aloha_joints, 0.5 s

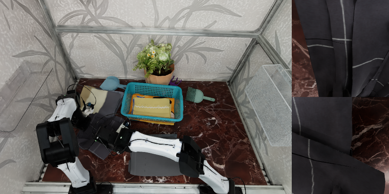R joints 73 136 123 -50 18 95, 214 223 95, 41 32 -85, -34 -81 -47, 11. L joints 16 100 72 -64 0 34, 294 392 78, -2 1 -100, -31 -95 0, 9. Camera -126 67 891, 62 -1 -78, 1 -100 2
[0.281, 1.743, 1.263, -1.109, -0.008, 0.599, 0.09, 1.278, 2.378, 2.149, -0.878, 0.309, 1.663, 0.12]

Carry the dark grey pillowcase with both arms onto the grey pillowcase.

[0.279, 1.735, 1.282, -1.135, -0.006, 0.587, 0.00, 1.276, 2.404, 2.158, -0.868, 0.293, 1.660, 0.00]
